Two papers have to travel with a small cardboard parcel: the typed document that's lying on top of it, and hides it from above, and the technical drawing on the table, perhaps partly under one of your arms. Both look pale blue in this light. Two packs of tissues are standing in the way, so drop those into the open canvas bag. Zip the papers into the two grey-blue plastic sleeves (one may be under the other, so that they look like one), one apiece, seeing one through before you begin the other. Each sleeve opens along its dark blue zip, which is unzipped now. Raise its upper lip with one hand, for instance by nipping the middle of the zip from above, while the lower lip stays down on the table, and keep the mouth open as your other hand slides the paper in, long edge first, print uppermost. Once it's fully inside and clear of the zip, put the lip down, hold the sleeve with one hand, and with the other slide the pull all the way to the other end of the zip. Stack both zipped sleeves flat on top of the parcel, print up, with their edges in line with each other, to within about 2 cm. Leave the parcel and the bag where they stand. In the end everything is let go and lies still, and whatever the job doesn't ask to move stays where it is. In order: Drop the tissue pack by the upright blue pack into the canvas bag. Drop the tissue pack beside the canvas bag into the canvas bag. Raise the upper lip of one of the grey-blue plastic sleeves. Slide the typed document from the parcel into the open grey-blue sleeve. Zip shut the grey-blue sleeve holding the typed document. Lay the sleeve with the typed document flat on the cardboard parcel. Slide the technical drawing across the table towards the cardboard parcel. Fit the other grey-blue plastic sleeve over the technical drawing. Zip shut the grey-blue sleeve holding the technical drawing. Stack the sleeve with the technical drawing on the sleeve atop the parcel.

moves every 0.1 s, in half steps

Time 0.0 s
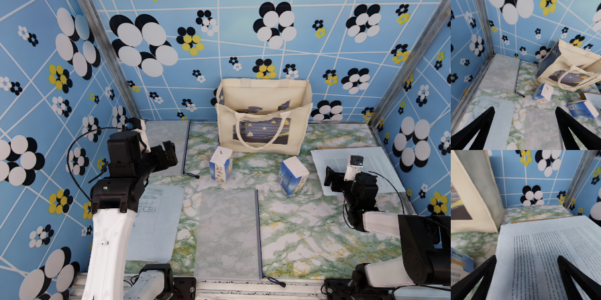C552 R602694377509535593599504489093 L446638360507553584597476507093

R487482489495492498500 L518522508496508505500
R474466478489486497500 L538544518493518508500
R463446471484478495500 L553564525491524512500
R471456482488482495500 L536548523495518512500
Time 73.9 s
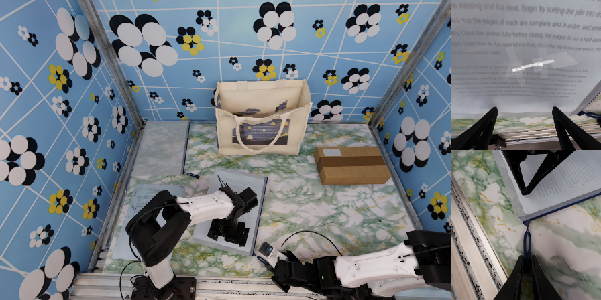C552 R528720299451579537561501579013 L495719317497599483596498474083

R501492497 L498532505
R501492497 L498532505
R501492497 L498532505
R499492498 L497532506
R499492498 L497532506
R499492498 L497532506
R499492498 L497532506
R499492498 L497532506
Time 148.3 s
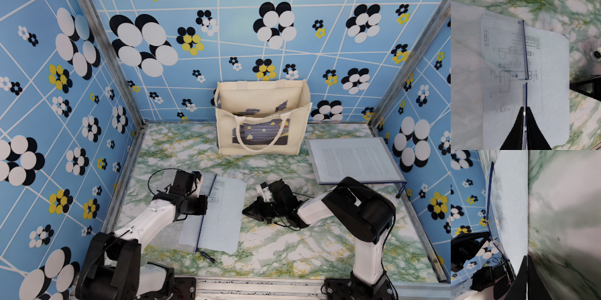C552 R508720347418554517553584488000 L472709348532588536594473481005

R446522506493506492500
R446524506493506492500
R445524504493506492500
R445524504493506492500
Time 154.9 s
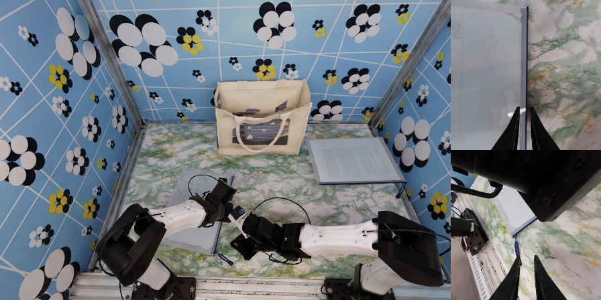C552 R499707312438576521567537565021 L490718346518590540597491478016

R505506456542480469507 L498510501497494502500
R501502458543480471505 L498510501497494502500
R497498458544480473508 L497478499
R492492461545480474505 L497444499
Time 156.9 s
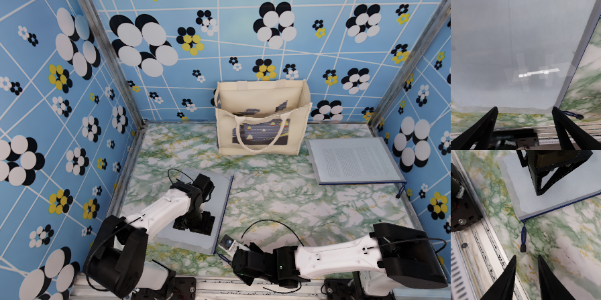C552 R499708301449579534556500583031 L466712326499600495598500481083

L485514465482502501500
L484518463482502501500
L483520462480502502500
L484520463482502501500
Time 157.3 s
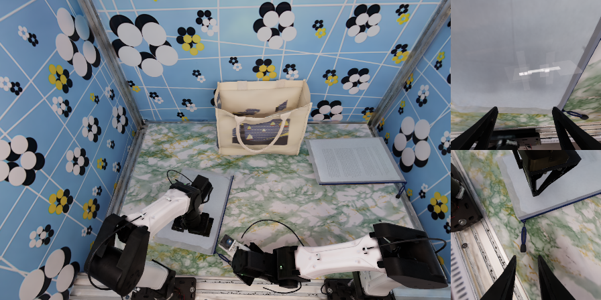C552 R499708301449579534557501582031 L465713324498600492598501481083

L488514467484502500500
L490510471486502499500
L494508473488502500500
L494506473488502500500
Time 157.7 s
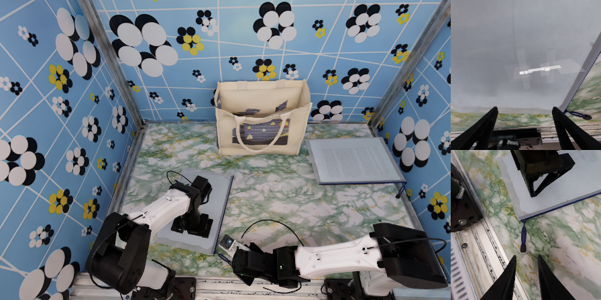C552 R499708301449579534557501582031 L464714324497599490598501480083

L494506473488502500500
L494506473488502500500
L493506476490500499500
L495502482491500500500
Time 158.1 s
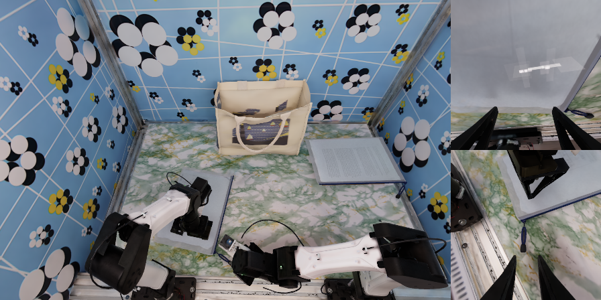C552 R499708301449579534557501582031 L464715322498599487598500480083

L496500489
L499498494
hold
hold
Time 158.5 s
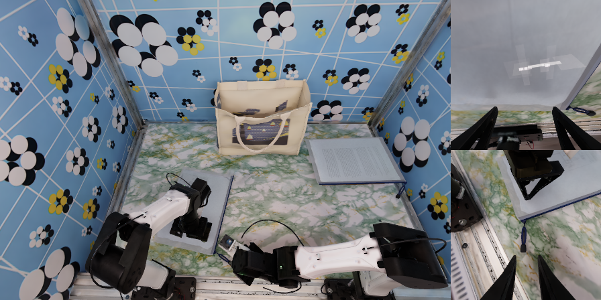C552 R499708301449579534557501582031 L463715320497599485598499480083

hold
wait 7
R491526500 L495512503502502499500
R484546500500502500500 L490522503502506499500
R484552500 L488528502502506499500
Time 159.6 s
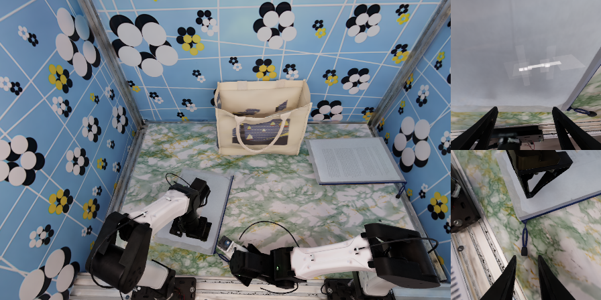C552 R498712301450579534557501582031 L463716320498599485598499479083

R487546501 L489532497
R489534501 L493530499
R491530500 L496528500
R498532501 L497530502
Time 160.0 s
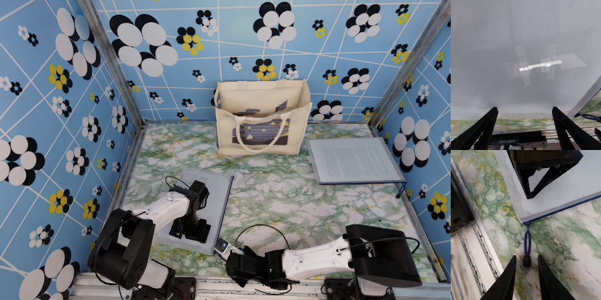C552 R495717301449579534557501582031 L462719320498599485597499478083

R504530500 L496530500
R509528500 L496534500
R512524500 L496532498
R516520500 L495532496
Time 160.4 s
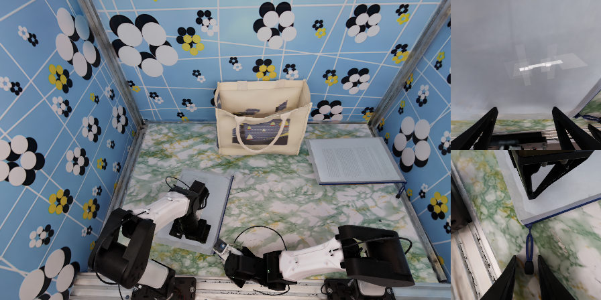C552 R493719301447578534557502582031 L462719320498599485597499478083

R516518500 L496532498
R518516499502502495500 L496532498
R519516501501502493493 L495532496
R521518500501502493493 L495532496
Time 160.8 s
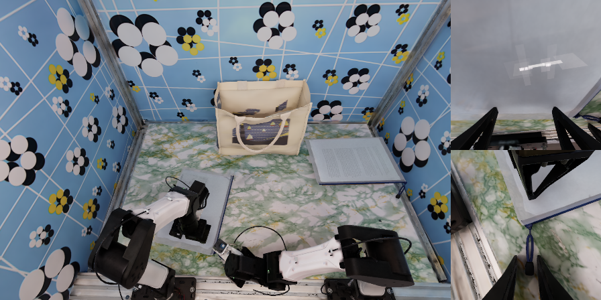C552 R493719301447578534557502582029 L462719320498599485597499478083

R518516499501502493486 L495532496
R514512501502502495486 L495532496
R509508500500502496488 L494532497
R508508498500500496491 L496530498
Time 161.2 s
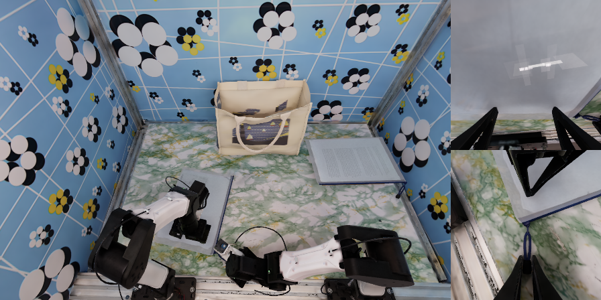C552 R494720302448578535558502582013 L462719320498599485597499478083

R508508498500500496492 L495532496
R508508498500500496495 L495532496
R508508498 L496530498
R508502498 L496532498
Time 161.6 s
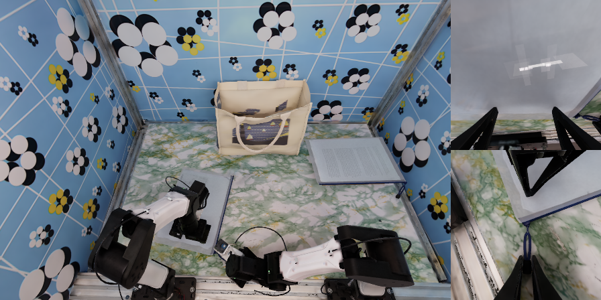C552 R494720302448578535558502581013 L462719320498599485597499478083

R508496498 L495532496
R508490498 L495532496
R508488498 L495532496
R508488498 L495532496
R506486499 L495532496
R506488499 L496532498
R506486499 L495532496
R506486499 L496530498
R506486499 L495532496
R506488499 L495532496
R506488499 L495532496
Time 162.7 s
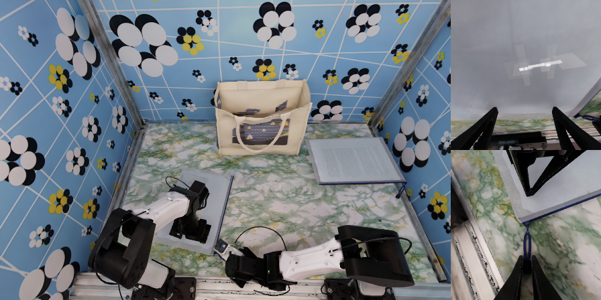C552 R495720302449579535558501581013 L462719320498599484597498478083

R504490500 L494532497
R504490500 L494532497
R503490501 L494532497
R503490501 L494532497
R503490501 L494532497
R503490501 L494532497
R503490501 L494532497
R503490501 L494532497
R502490499 L494532497
R503490501 L494532497
R507490517 L492532498
R511490535 L492532498
R517490562 L492532498
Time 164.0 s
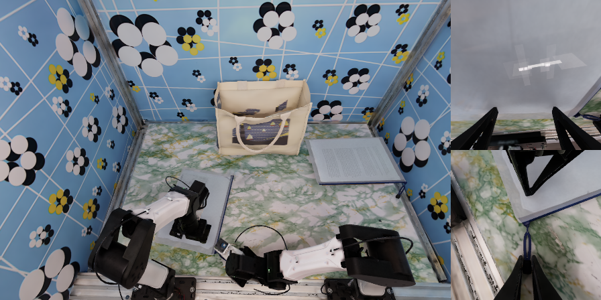C552 R495720303450580534557501582013 L463719320499599484597498478083

R521490585 L492532498
R521492582 L493532495
R521494585 L493532495
R523492588 L491532496
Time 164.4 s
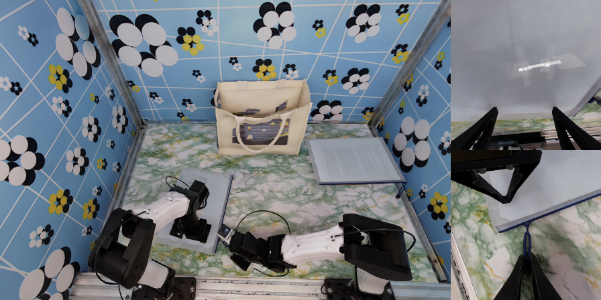C552 R498719313451580533557501582013 L463719320499599485597498478083

R522492584 L491532496
R523494588 L490532494
R523494593505500504490 L490532494
R519492590505502504490 L489532493
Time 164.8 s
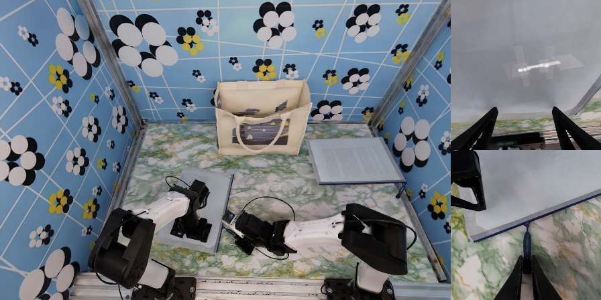C552 R501719324450580533556501583013 L463719321500599485597497478083

R518492596505502504490 L486534492498502505500
R513492601505502504490 L484534488497502506500
R511492597505502504490 L484534488497502506500
R511492600505500504490 L484534488498502508500
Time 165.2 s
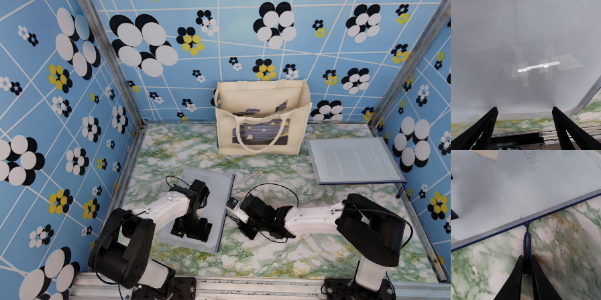C552 R505719337451581533557501582013 L464719321501599486597496478083

R513492603506500506490 L483534487497502506500
R512492599506500506490 L483534487497502506500
R513492601506500506490 L484534488497502506500
R514492605506500506490 L484534488497502506500
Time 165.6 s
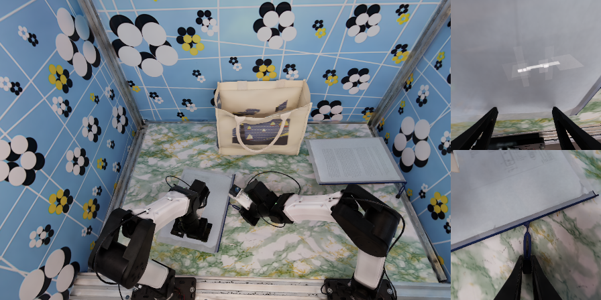C552 R508719349451581533557501582013 L464719321501599486597496478083

R513492601506500506490 L483534487497502506500
R515492604506500506490 L484534488497502506500
R516492606506500506490 L483534487497502506500
R515492600506500506490 L483534487497502506500
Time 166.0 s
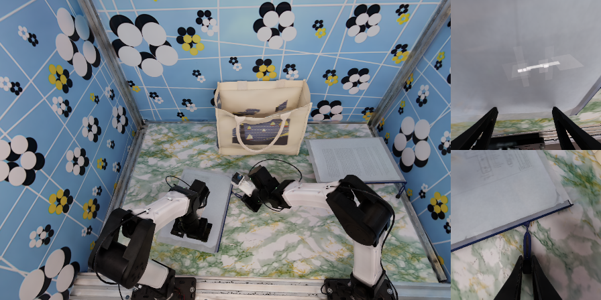C552 R510719360452581532557501582013 L464719321501599486597496478083

R513492596507500508490 L484534488497502506500
R513492587507500508490 L484534488497502506500
R511492581507500508490 L484534488497502506500
R510492575507502508490 L484534488497502506500
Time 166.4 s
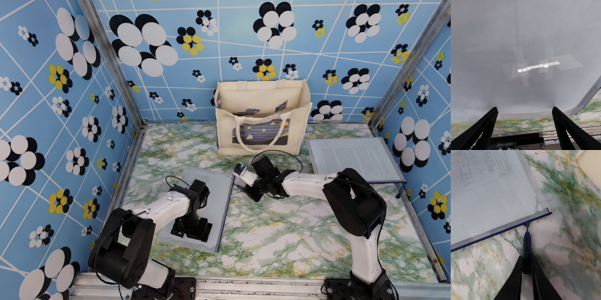C552 R512719371452581532557501582013 L464719321501599486597496478083

R508494562507502508490 L483534487497502506500
R506494559507502508490 L483534487497502506500
R507494556507502508490 L483534487497502506500
R507494556507502508490 L483534487497502506500
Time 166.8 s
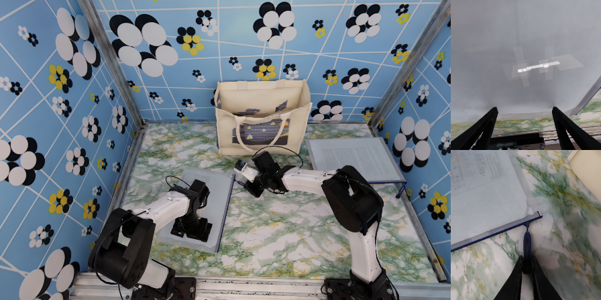C552 R513719375452582532557501582013 L464719321501599486597496478083

R506494554507502508490 L483534487497502506500
R506494554507502508490 L483534487497502506500
R506494554508502507490 L483534487497502506500
R505494550508502509490 L483534487497502506500
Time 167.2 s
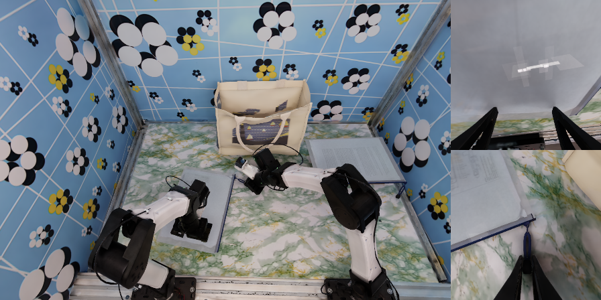C552 R514719378452582532557501582013 L464719321501599486597496478083

R504494544508502509490 L483534487497502506500
R502494540508502509490 L484534488497502506500
R501494538509500508490 L483534487497502506500
R501494538509500508490 L483534487497500506500
R501494538508500509490 L483532487497500506500
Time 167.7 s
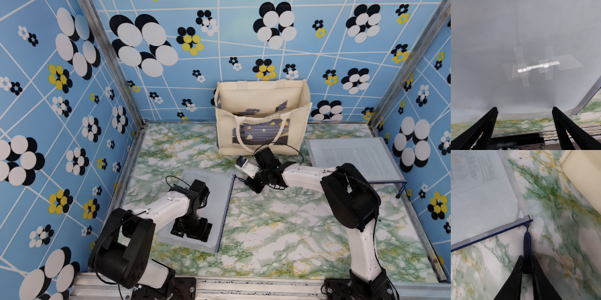C552 R514719379452582532557501582013 L464719321501599486597496478083

R501494534507500508490 L483534487497500506500
R497492523506500506490 L483534487497502506500
R498492517505502504490 L483534487497500506500
R499492514505502504490 L484534484497500506500
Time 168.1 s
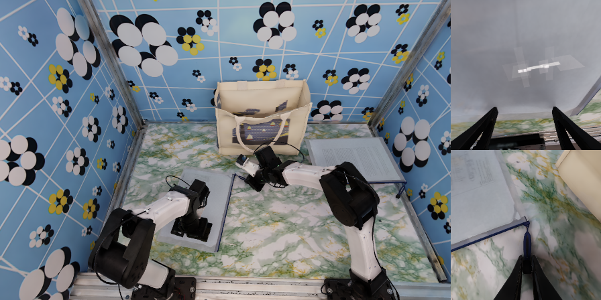C552 R514720381450580533556501583013 L464719322500599486597497477083

R498492513 L484532484495500507500
R500492512 L484532484495500507500
R500492509 L483532482495500507500
R500492509 L483532482494500506500
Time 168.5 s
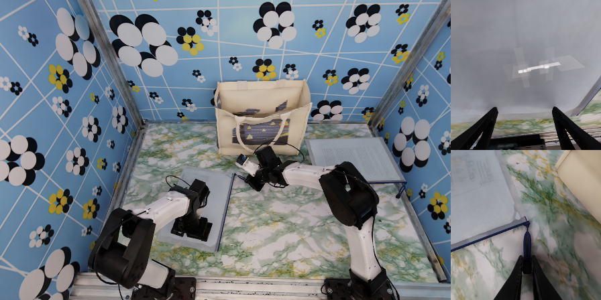C552 R514720382449580533556501583013 L464719322500599487597497477083

R500492509 L483532482494500506500
R499492507 L485532481494500506500
R499492507 L485532481494500506500
R499492507 L485532481494500506500
R499492507 L485532481494500506500
R499492507 L484532479494500506500
R498492505 L484532479494500506500
R498492505 L484532479494500506500
R498492505 L484532479494500506500
R498492505 L484532479494500506500
R498492504 L484532479494500506500
R498492504 L484532479494500506500
R498492504 L484532479492500507500
R498492504 L484532479492500507500
R498492504 L484532479492500507500
R498494504 L483532478492500507500
R497494502 L484532477492500507500
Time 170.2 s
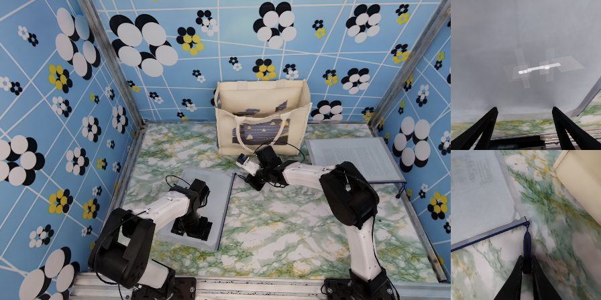C552 R514720382449579534557501582013 L464719323500599488597497477083

R497494502 L484532477491500505500
R497494502 L484532477491500505500
R497494502 L484532477491500505500
R497494502 L484532477491500505500
R498496501 L484532477491500505500
R497496499 L484532477491500505500
R498496501 L486532476491500505500
R497496499 L486532476491500505500
R497496499 L486532476491500505500
R497496499 L486532476491500505500
R498496501500500500516 L486532476491500505500
R498496501500500500516 L486532476491500505500
R499498498502498499513 L486532476491500505500
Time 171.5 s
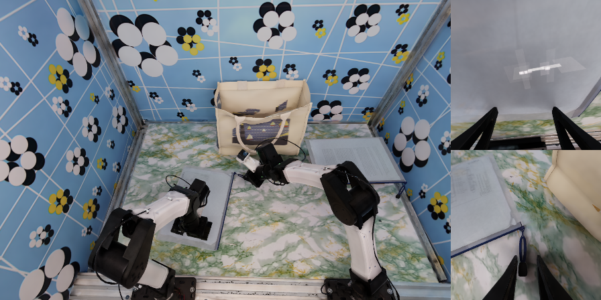C552 R514716386447576537559502580028 L463719323499599489597498477083

R503518477496494493500 L486532476491500505500
R508528473494494490500 L485532474491500505500
R508530473494494490500 L485532474491500505500
R508502473494494490500 L485532474491500505500
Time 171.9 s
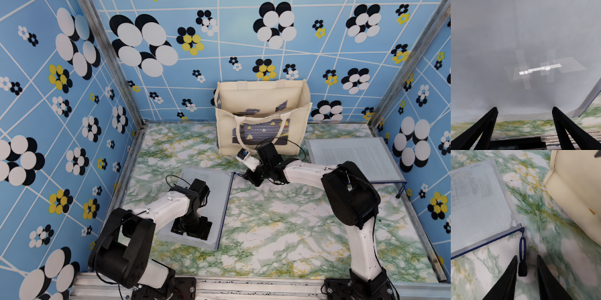C552 R514716386447576538559501581028 L463719323499599489597498477083

R505472472494494490500 L487532473490500503500
R494456465492510493500 L488506475490500503500
R480450456491524496500 L485478474491500505500
R466458448487536498500 L480454477493498504500
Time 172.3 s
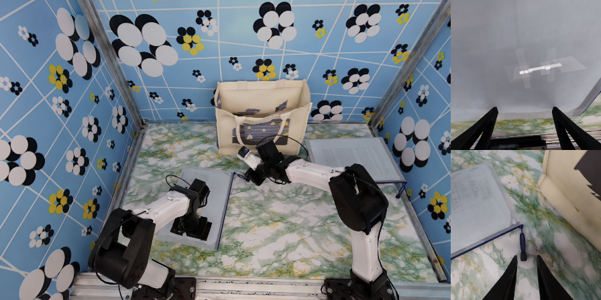C552 R514709383453578542565498576028 L463718322498599487597499477083

R460472438483544498500 L475432484495496503500
R468488440481548499500 L459424505508488502500
R475490448483552498500 L443428514517480502500
R486492464486542499500 L448450506513482502500
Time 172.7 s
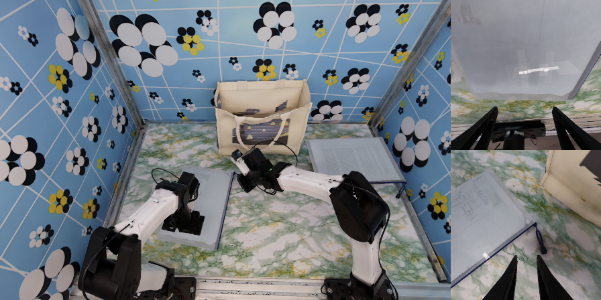C552 R508706375463580546579501562028 L457708324500600492599499486083

R486492467488542500500 L443456509514482504500
R485494465488544500500 L441456517516480505500
R486496467490538499500 L446460519518482504500
R479498459488538500500 L443454525524482505500
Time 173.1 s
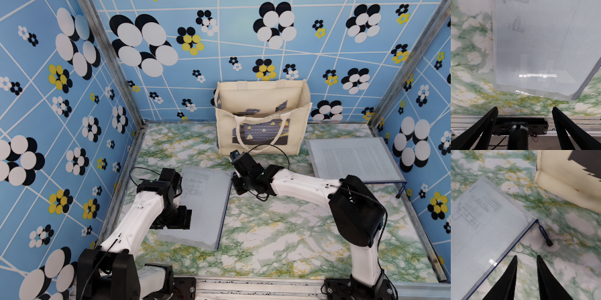C552 R505703371471581551589503546028 L449702326500600499600500499083

R483508457486542496500 L440450527524482505500
R487516461486536496500 L446458526521482504500
R487526457484538493500 L443454530524482505500
R491542452482542489500 L441452529524480505500
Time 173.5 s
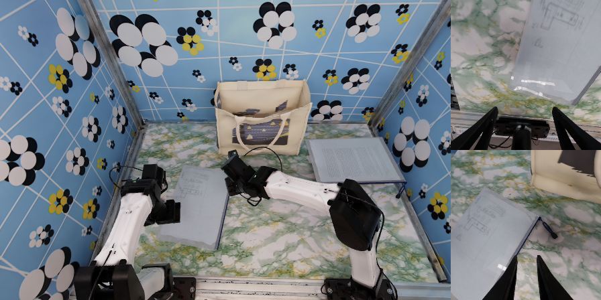C552 R501698367476581554594506532028 L441696329499600508600500510083

R494546457481536488500 L447456528523482503500
R494546453484538488500 L446450531525482504500
R497542454484538488500 L451454530525484504500
R498540455486538487500 L449454531525484504500
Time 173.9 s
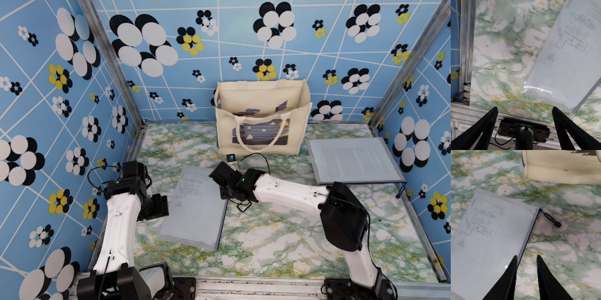C552 R498699363486583553599507515028 L432690331496599516597500523083

R503540464486526487500 L468464525520492503500
R505542460485528486500 L487476521515498503500
R504542459485532486500 L496484518513502502500
R498540455487532485500 L497486515511502503500
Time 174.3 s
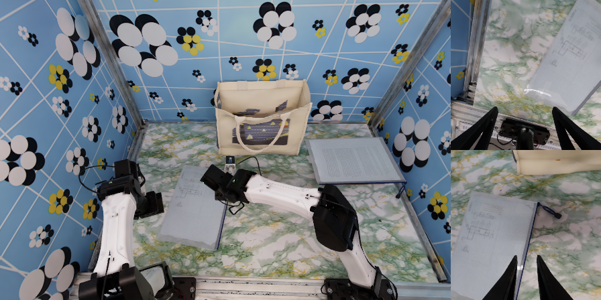C552 R495699360493585552600509499028 L428688333495598519596500528083

R503540457488524484500 L498486517510502501500
R511542459488522484500 L498486517510502501500
R515540466488520484500 L497488515510502501500
R510538469488520484500 L497492511508502502500
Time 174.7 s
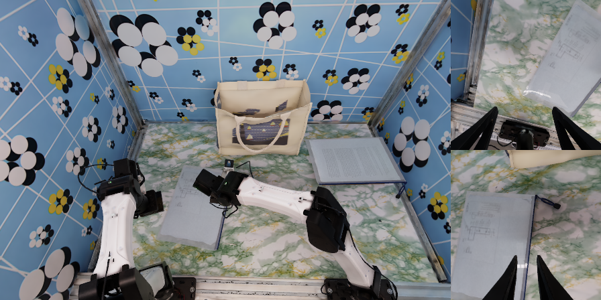C552 R493699356499586550599508488028 L428686334494597522596499527083

R506538467488520484500 L499496507
R507540464490518483500
R511540462489518481500
R515540466490512483500
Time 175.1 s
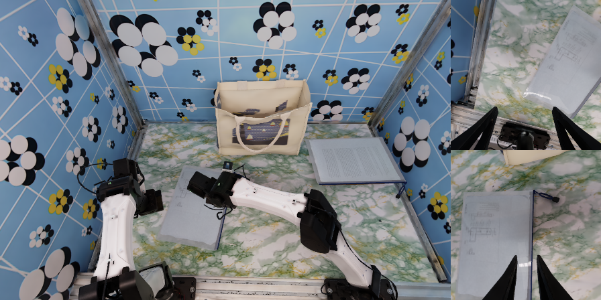C552 R491699354502587548598508480028 L428686335494597524596499527083

R517538474492508482500
R520538479492504482500
R517538481495502482500
R513536483493502483500
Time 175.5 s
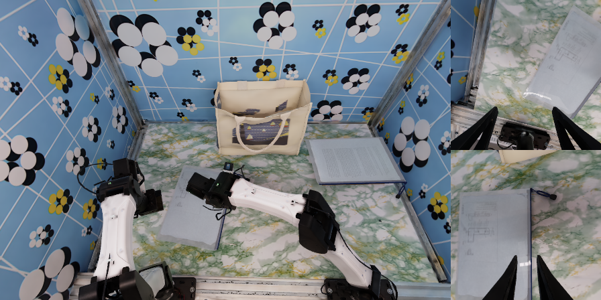C552 R492699353505588548597507477028 L428686335494597524596499527083

R513538483493500483500
R512534484494500485500
R511522487497500490500
R505506493
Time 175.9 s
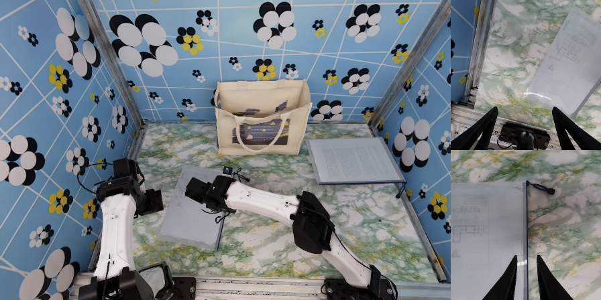C552 R493704351510589545597501477028 L428686335494597524596499527083

L499502498
hold
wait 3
R499530503486498503500
R498558505469498506500
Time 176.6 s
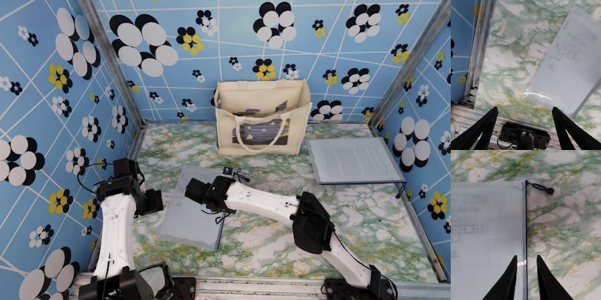C552 R493704351510589544597500477028 L428686335494597524596499527083

R498582504458496508500
R497598506452496509500
R490576503465496511500
R481546499477494513500
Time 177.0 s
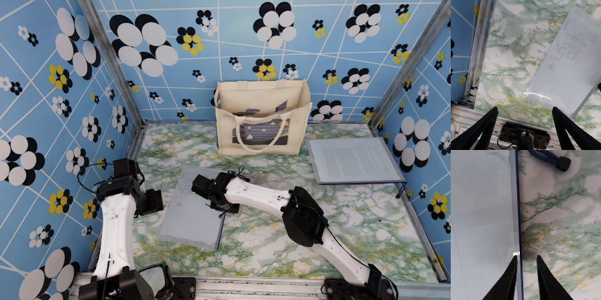C552 R496718353511596527597496475028 L428686335494597524596499527083

R476526495487494514500
R480526493493494511500
R487526494491494508500
R491524492491494505500
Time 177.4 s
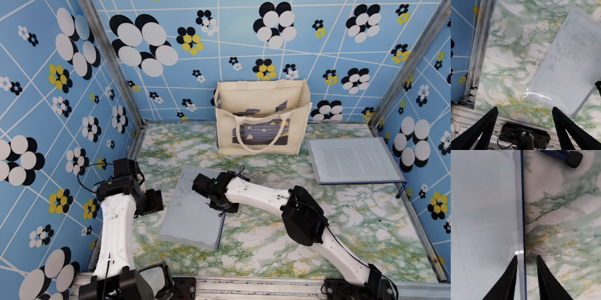C552 R494719353508596527597499476028 L428686335494597524596499527083

R492524491491494505500
R494524490490496503500
R496522489490496503494
R496522489490496503494
